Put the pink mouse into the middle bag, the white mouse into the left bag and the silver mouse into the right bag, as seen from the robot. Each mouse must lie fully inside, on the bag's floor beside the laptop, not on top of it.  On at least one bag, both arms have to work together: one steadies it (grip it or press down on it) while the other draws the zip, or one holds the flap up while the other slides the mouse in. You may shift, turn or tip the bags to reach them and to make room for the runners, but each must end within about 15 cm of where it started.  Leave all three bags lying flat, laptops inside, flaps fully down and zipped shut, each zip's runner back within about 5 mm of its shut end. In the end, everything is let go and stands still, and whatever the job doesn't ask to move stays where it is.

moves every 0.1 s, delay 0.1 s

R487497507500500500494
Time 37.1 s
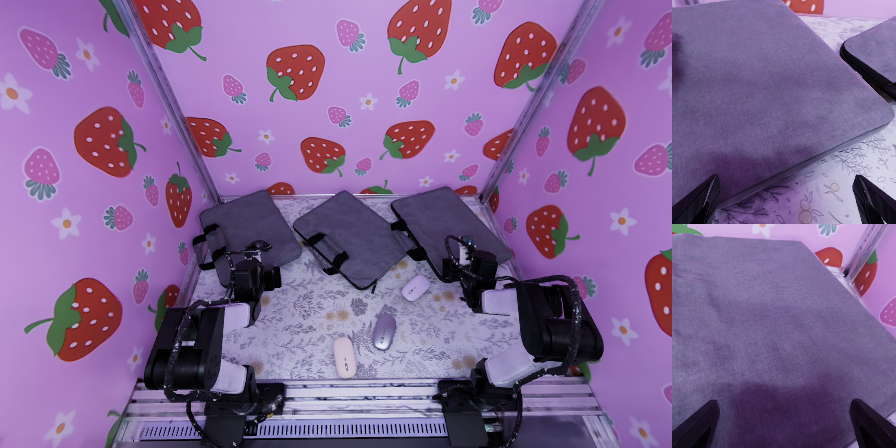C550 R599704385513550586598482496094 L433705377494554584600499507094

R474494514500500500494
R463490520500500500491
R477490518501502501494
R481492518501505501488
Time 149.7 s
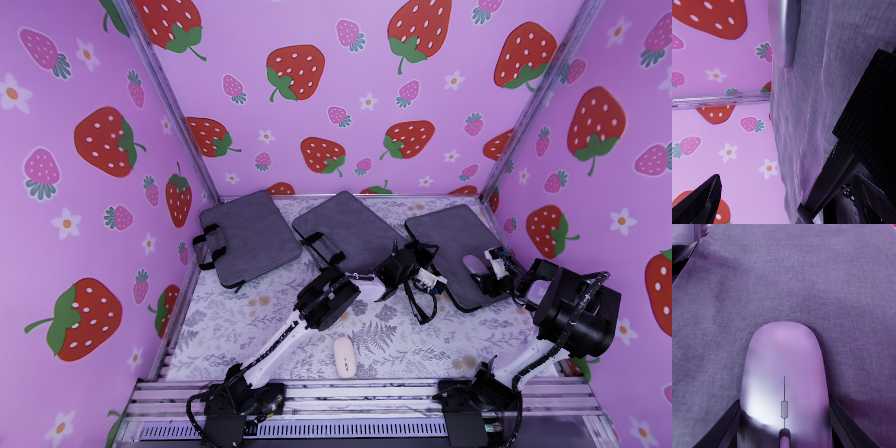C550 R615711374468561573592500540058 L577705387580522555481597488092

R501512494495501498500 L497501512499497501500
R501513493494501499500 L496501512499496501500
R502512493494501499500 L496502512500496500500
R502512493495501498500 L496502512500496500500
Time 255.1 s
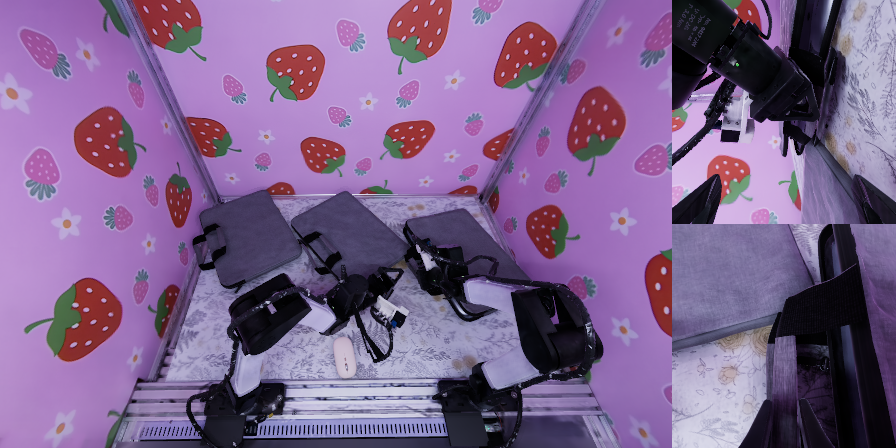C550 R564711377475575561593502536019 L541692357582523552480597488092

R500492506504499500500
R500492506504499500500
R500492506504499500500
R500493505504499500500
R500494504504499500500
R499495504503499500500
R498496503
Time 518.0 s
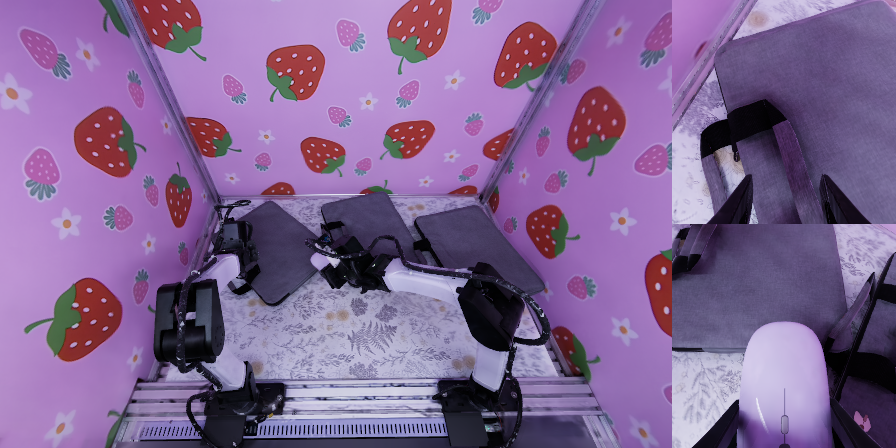C550 R489692369449570549569500573058 L416697389471574561591501542049

R509502495504503504500 L498508499500483501500
R507502495504503504500 L500509500499486501500
R504500497504502504500 L499508500499488502500
R501499500504502504500 L497507501498491502500
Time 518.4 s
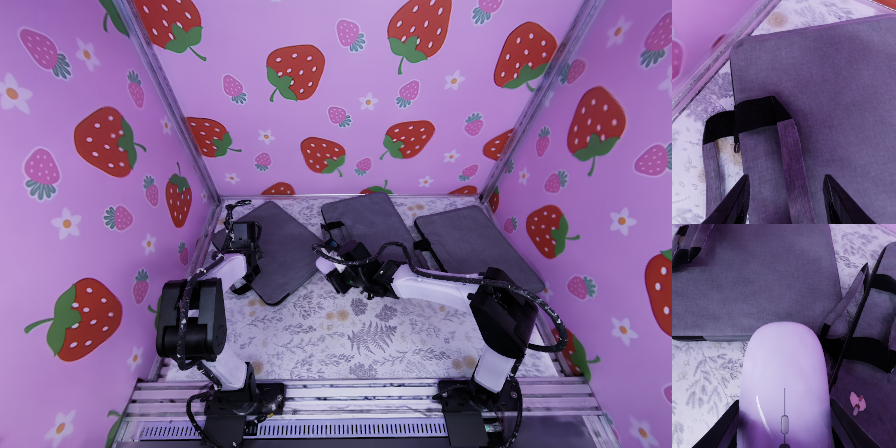C550 R493692365449570550570500572058 L417698389464572559585499553052

R499500504504502504500 L499507501498489502505
R497501506503502504500 L501507501498488502505
R497502506503501504500 L504508501498486502500
R497502505503501503500 L503509499497485502500
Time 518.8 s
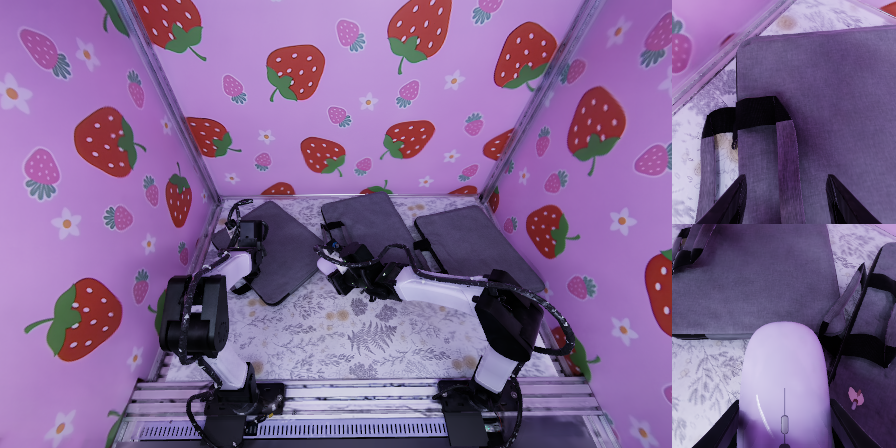C550 R493691365449570550570500571058 L419698389458571557580499560056

R497502505503501503500 L499508498497488502500
R497502505503501503500 L496508497496491502500
R496500505503501503500 L494508496496494502500
R497500504 L495507497496496502500
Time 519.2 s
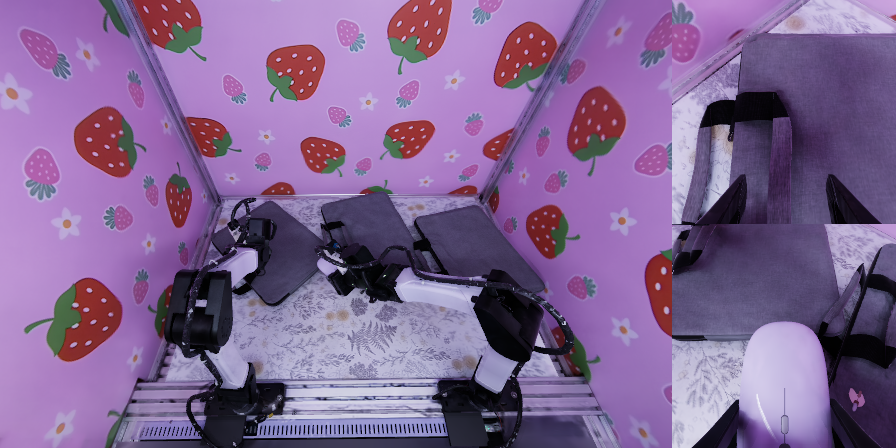C550 R493692365448568552571500571058 L420698390454570554574497567056

R498501503 L496507498495498503500
R499503501 L497508498495499503500
R500505500 L498507498496499502500
R501506500 L499505498497500501500
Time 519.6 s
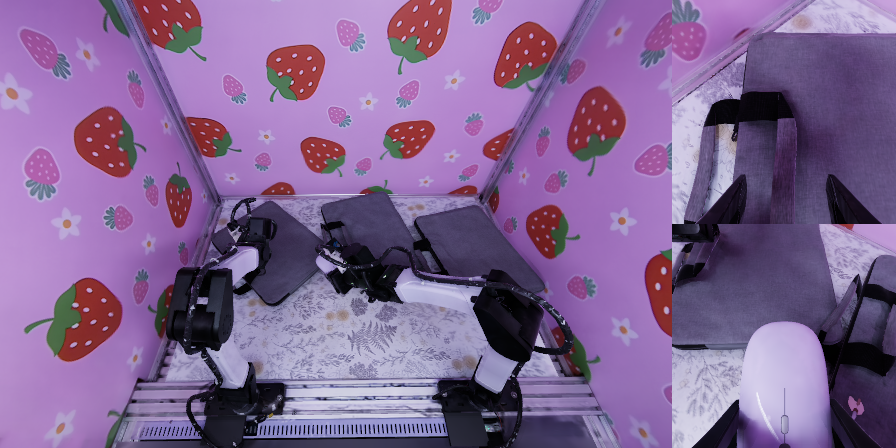C550 R492690366447565554571500570058 L419700389452571551573500568056

R501506499
R501506499
R501505499
R501503499
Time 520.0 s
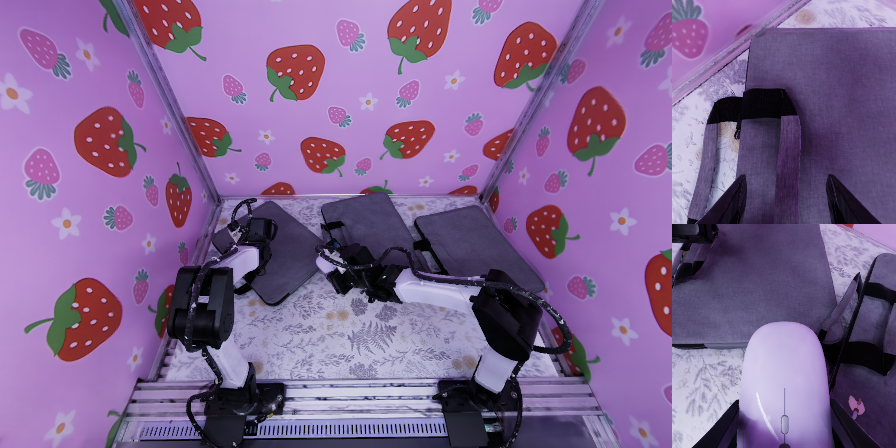C550 R492691366447566553571500570058 L419700389451572550573501568056

hold
hold
L496507504
L493513508
L493513508
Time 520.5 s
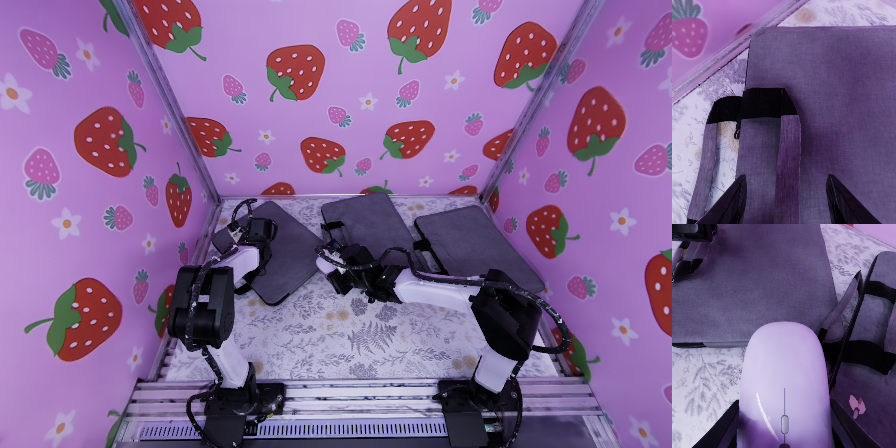C550 R492692366447566553571500570058 L419702389451572549573503568056

L495511507
L496508506503500500500
L497510505503500499500
L497513502
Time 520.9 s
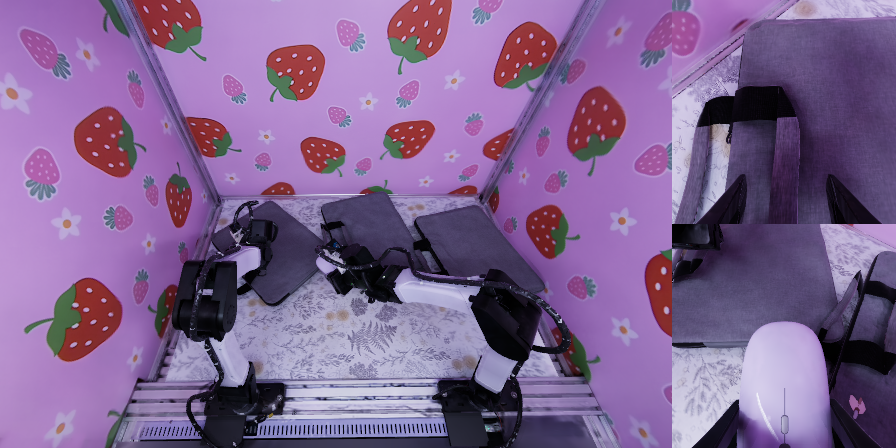C550 R492692366447566553571500570058 L418705391451571550573503568056

L497513499
L497514498
L496514497
L496515497
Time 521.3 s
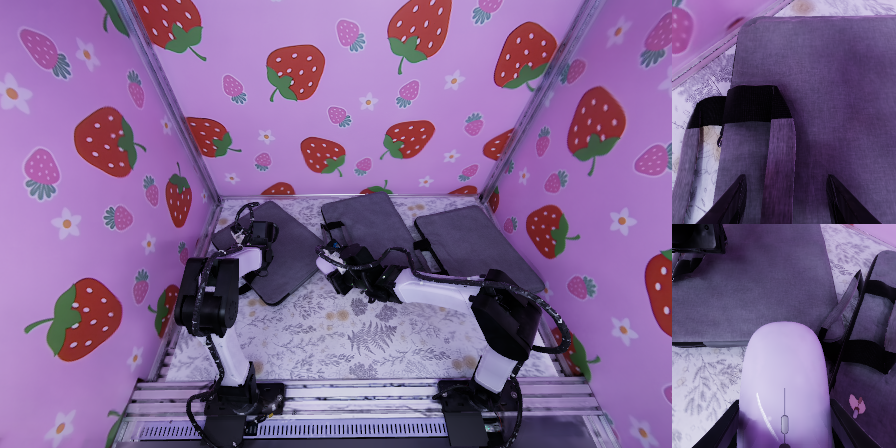C550 R493692366447566553571500570058 L418708392451571551573502568056

L496513496
L497509497
L497507497
L497506496
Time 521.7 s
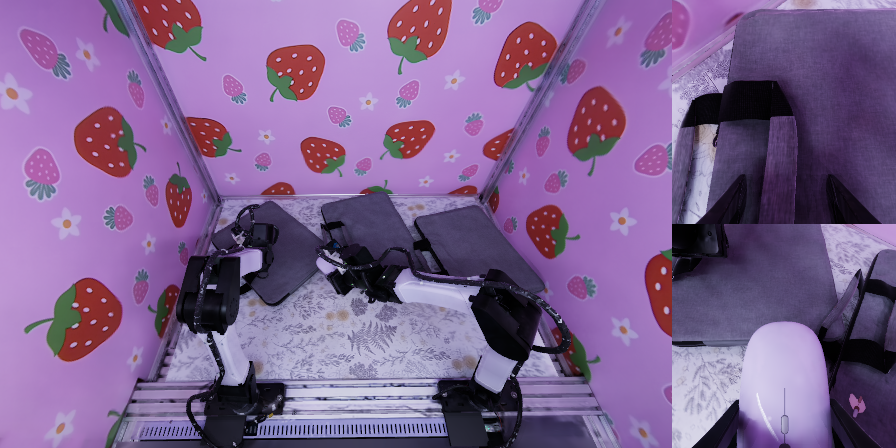C550 R493692366448567553571500570058 L418709392451571551573502568056

L497506496
L497507496
L498506496
L500504498
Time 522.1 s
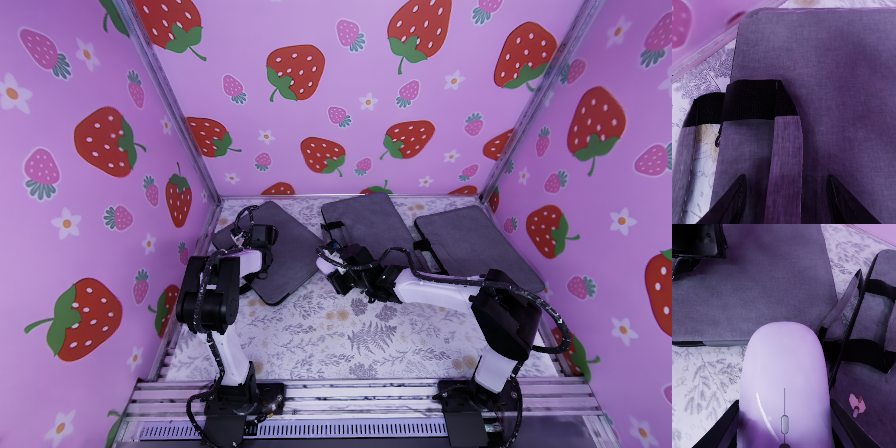C550 R493692366448567553571500570058 L417710391451571550573502569056

L502502499
L502502499
L502502499
L502502499
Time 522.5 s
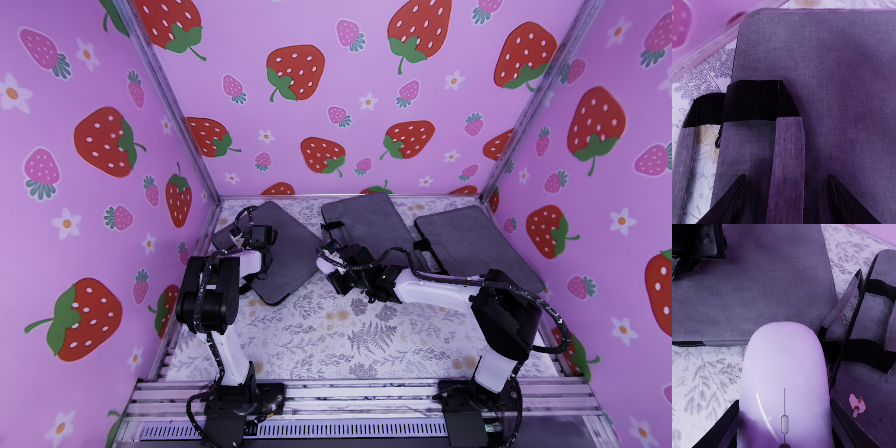C550 R493692366448567553571500570058 L417710392451571551573501569056

L501502498
L501502498
L501502498
L501502498
L501502498
L501502498
L501501498
L501500498
L500500498499500500494
L500500498499500500494
L500500498499500500488
L500500497499500501488
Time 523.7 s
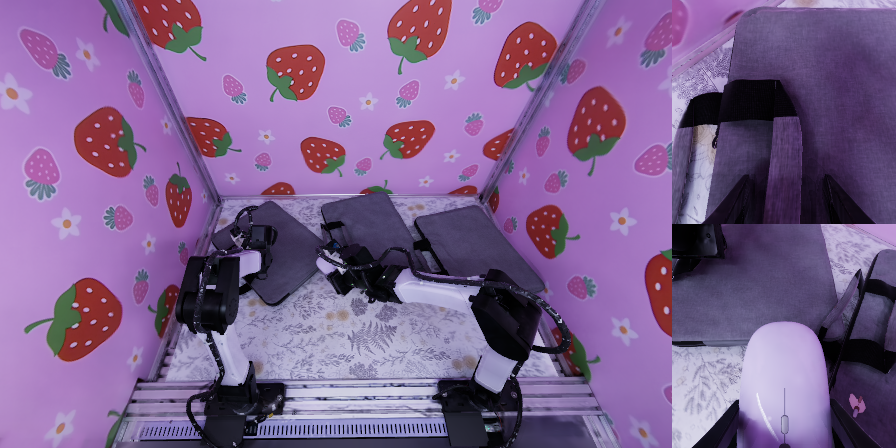C550 R493692366448567553571500570058 L417710392452571551573500568047

L500500497499500501488
L500501497499500501488
L499500497499499501488
L499500497499499500488
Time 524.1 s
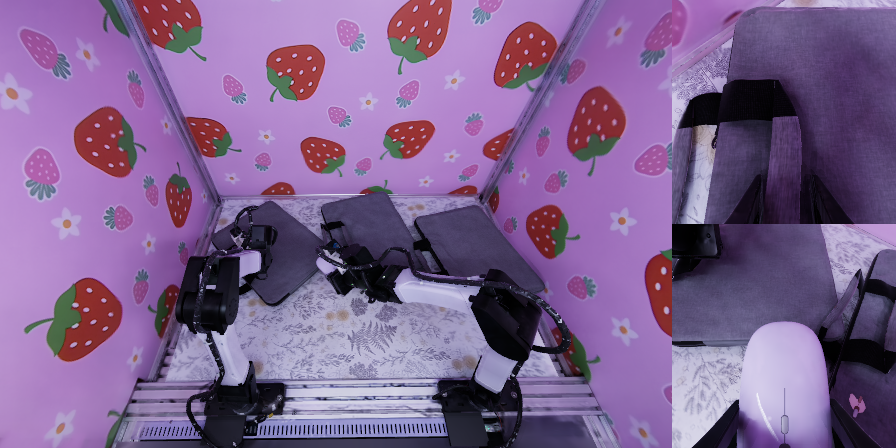C550 R493692366448567553571500570058 L417710392452571551573501568029

L499500497499499500488
L500500499499500500488
L501501500500500500489
L501501500500500500489
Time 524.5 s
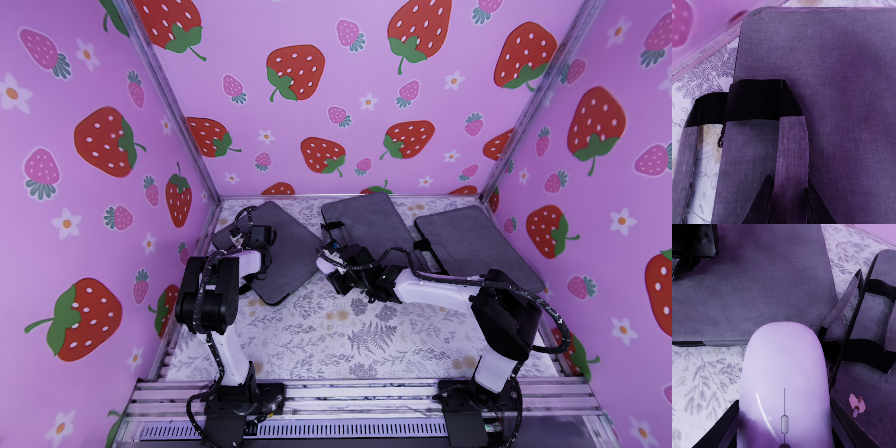C550 R493692366448567553571500570058 L417710391451571550573502569019

L501501500500500500494
L500501500500500500494
L501486501500500500494
L502472502500500500504
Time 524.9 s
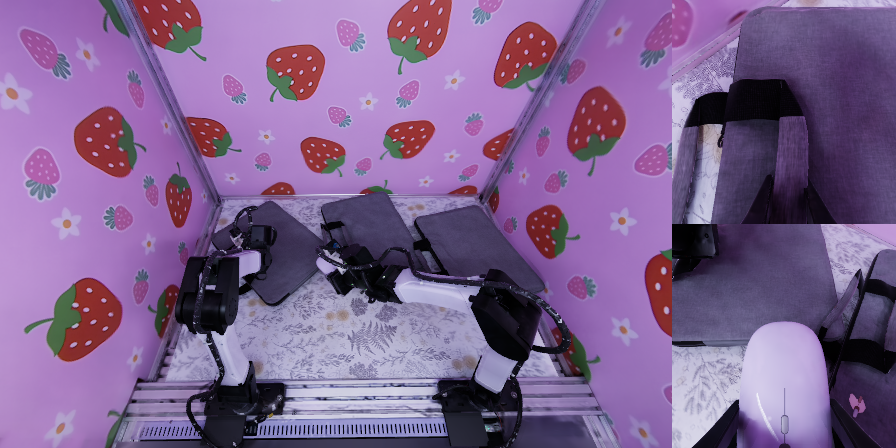C550 R493692366448567553571500570058 L417710391451571550573502569019

L504458505
L505445508
L507439512503501500500
L510438514504501500500
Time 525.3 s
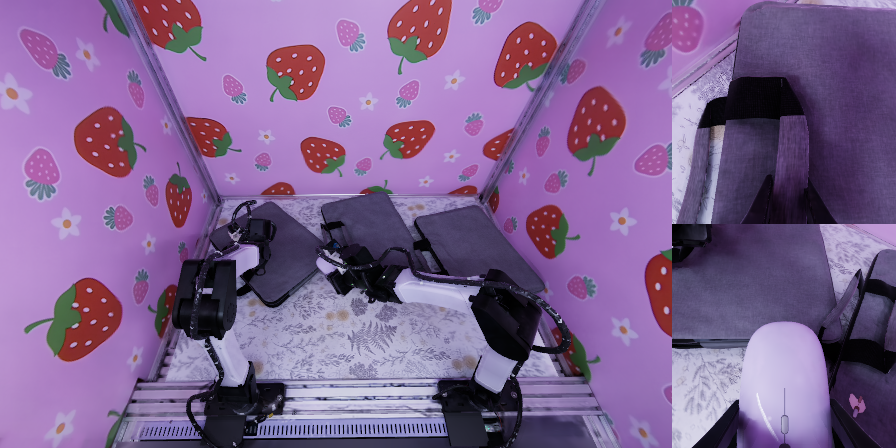C550 R493692366448567553571500570058 L417702390451574546572504569019

L512438517505501501500
L514438519506501501500
L516437521507501500500
L518437524508501499500
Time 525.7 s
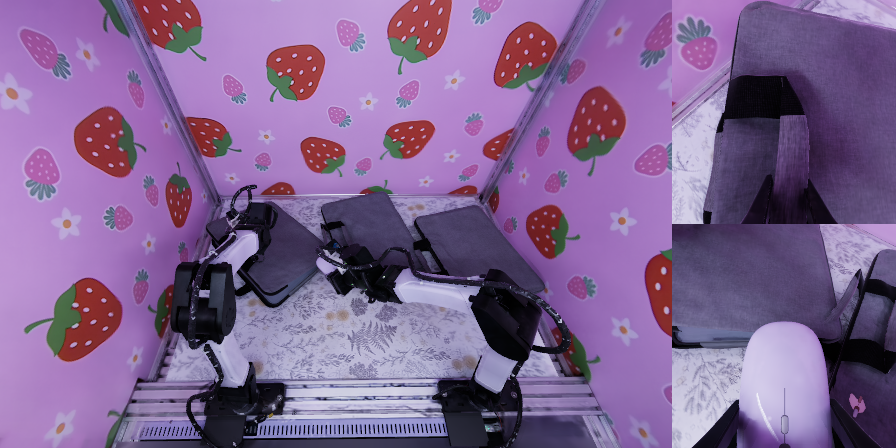C550 R493692366448567553571500570058 L419689393450575544572508569019

L521439526509501499500
L522444527508501500500
R489504490 L521452526506501500500
R479509480 L520457526506501501500
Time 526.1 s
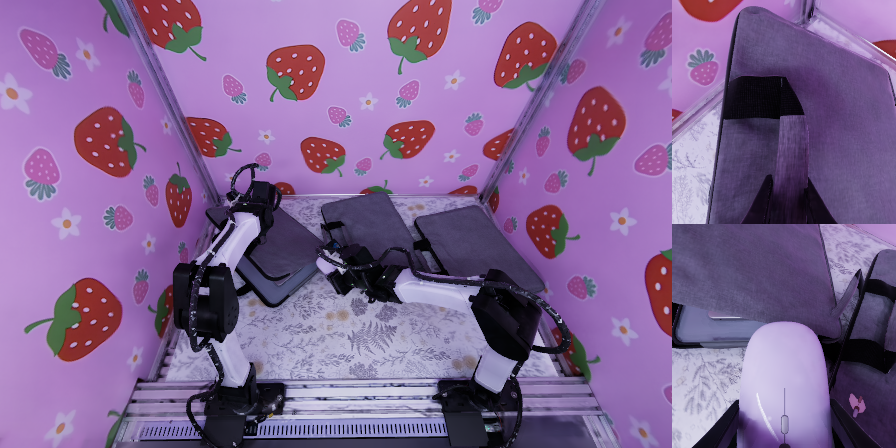C550 R492692366448567553571500570058 L425674398451574546572505569019

R477511478 L517465523506501500500
R474515477 L512476517506500500500
R474516481 L508484514506500500500
R477512486501504501500 L506488512506500500500
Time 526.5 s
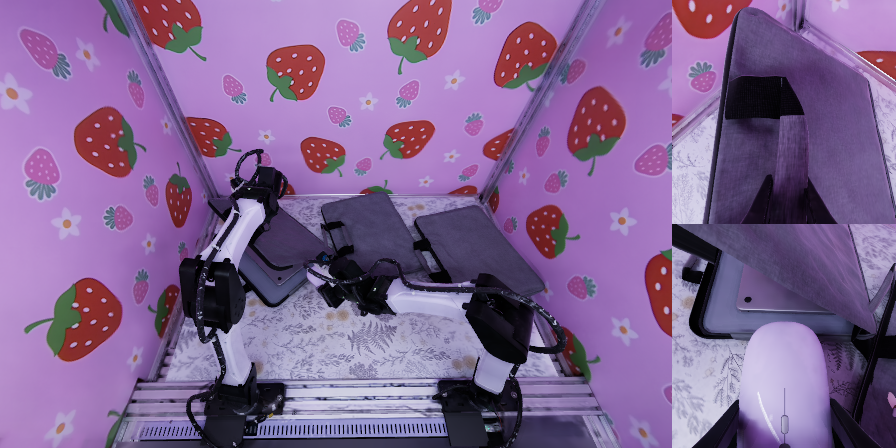C550 R485696356447568550568500573058 L427668401451574546573505569019

R474510485501504501500 L506488512506501500500
R469505484502504503500 L506488512506501500500
R471501488503504504500 L506488512506501500500
R469504486503504504500 L505488511506500500500
